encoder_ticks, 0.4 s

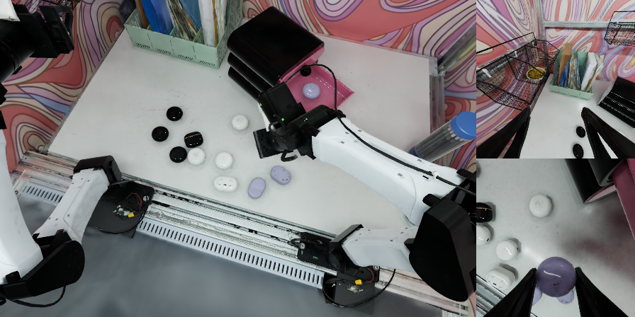R joints 50 83 54 -38 4 14, 221 -63 90, 31 25 -92, 57 -82 -4, 50. L joints 26 35 68 -50 11 3, 198 362 387, 93 23 -27, 24 -97 0, 71. Camera -96 -66 696, 38 10 -92, 28 -96 0
2615,2998,2665,1614,2095,2212,50,2343,2447,2826,1482,2178,2084,71

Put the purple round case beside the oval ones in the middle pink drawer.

2503,2974,2787,1563,2134,2325,26,2343,2447,2826,1482,2178,2084,72
